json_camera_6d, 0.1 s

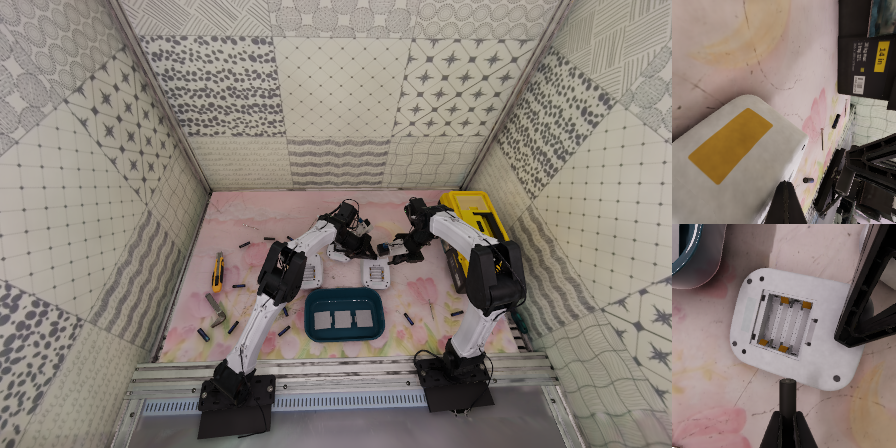R 206 125 926, -34 61 71, -25 -79 56, 9. L 135 116 968, 78 52 35, 55 -32 -77, 0. Camera 902, 2 -61 -80
{"right": {"position": [0.206, 0.125, 0.926], "rotation": [-0.906, -0.016, -0.424, -0.248, -0.791, 0.560], "gripper": 0.009}, "left": {"position": [0.135, 0.116, 0.968], "rotation": [0.287, -0.795, 0.534, 0.555, -0.316, -0.770], "gripper": 0.000}}

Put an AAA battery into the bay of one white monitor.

{"right": {"position": [0.166, 0.147, 0.909], "rotation": [-0.971, -0.066, -0.230, -0.044, -0.895, 0.444], "gripper": 0.000}, "left": {"position": [0.130, 0.121, 0.976], "rotation": [0.274, -0.788, 0.551, 0.588, -0.317, -0.745], "gripper": 0.000}}
